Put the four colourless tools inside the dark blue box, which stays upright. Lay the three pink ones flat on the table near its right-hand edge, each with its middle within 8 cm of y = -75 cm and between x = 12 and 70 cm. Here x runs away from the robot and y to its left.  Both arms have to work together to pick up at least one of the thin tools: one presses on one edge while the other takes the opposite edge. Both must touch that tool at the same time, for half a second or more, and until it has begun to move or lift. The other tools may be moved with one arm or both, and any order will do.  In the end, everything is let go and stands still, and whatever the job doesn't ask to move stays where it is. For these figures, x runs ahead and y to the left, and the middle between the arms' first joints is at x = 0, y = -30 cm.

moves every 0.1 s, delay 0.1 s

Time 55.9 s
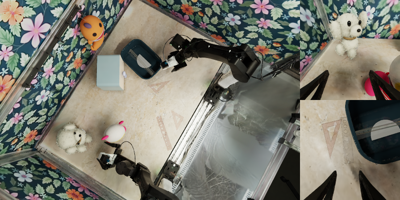C584 R527759324461589478453501588051 L431746207412529538541503591092

R497503495498493504500
R498504494498493504500
R498501495497494504500
R498499494497496503500
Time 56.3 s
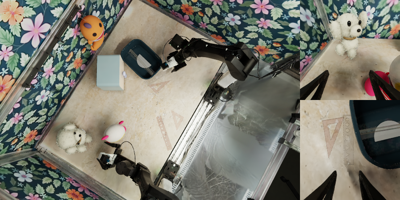C584 R527762324461589476448500585051 L431746207412529538541503591092

R498496495497498503500
R498495494498498503500
R498495494498499502500
R499495494497499502500
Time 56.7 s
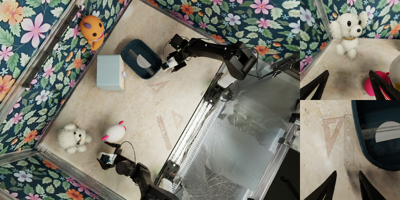C584 R527762324460588475447500585051 L431746207412529538541503591092

R499494495
R499495496
R500496497
R500496499
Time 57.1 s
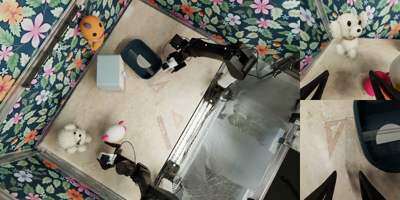C584 R526761323459587473446501584051 L431746207412529538541503591092

R500497500
R500497501
R499497501
R499498501
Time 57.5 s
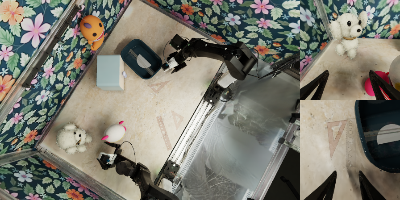C584 R527761323459587472446502584051 L431746207412529538541503591092

R499499501
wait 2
R494505500
R489511498
R485516497
R484521497
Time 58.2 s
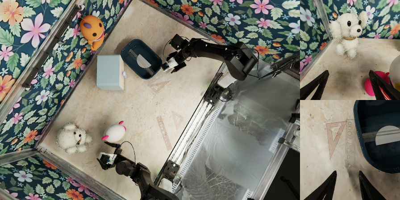C584 R525762322458587473446500584051 L431746207412529538541503591092

R487519498
R492514500
R495509501
R498508501
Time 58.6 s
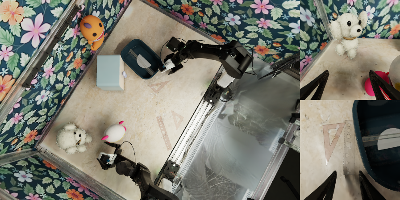C584 R522764322458586472446500584051 L431746207412529538541503591092

R499509501
R499513500
R500517500
R501518500
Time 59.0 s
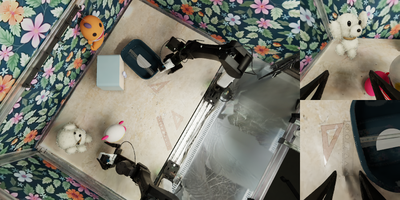C584 R521765322457586473446500584051 L431746207412529538541503591092

R502517500
R502517499
R502517500
R503515499
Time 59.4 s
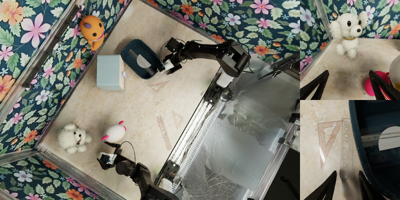C584 R521768322457586473446500584051 L431746207412529538541503591092

R503513499
R503512499
R503512499
R504511499500500497500
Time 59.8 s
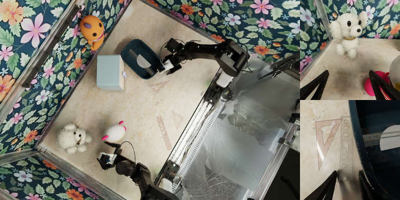C584 R521769322457586473446499584051 L431746207412529538541503591092

R504510498500500497500
R504509498500500497500
R504509498501500497495
R504509499500500497495
